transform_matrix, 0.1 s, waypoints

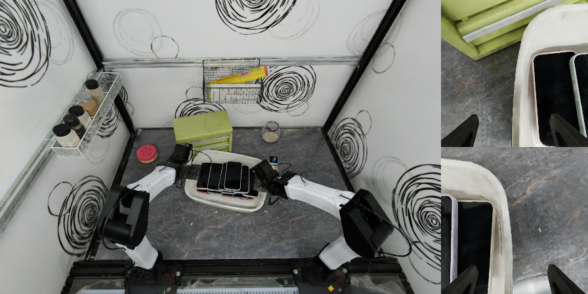R 327 -155 87, 55 -13 -82, -21 -98 1, 79. L 400 200 86, 54 -10 -83, -20 -98 -1, 76. Camera -126 64 887, 64 -1 -77, -2 -100 0
right matrix: 0.806 -0.213 0.552 0.327 -0.169 -0.977 -0.131 -0.155 0.567 0.012 -0.824 0.087; gripper: 0.079
left matrix: 0.816 -0.195 0.544 0.400 -0.166 -0.981 -0.104 0.200 0.554 -0.006 -0.832 0.086; gripper: 0.076

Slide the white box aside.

right matrix: 0.806 -0.213 0.552 0.327 -0.171 -0.977 -0.127 -0.151 0.566 0.008 -0.824 0.069
left matrix: 0.810 -0.211 0.546 0.402 -0.178 -0.977 -0.114 0.196 0.558 -0.005 -0.830 0.068; gripper: 0.075
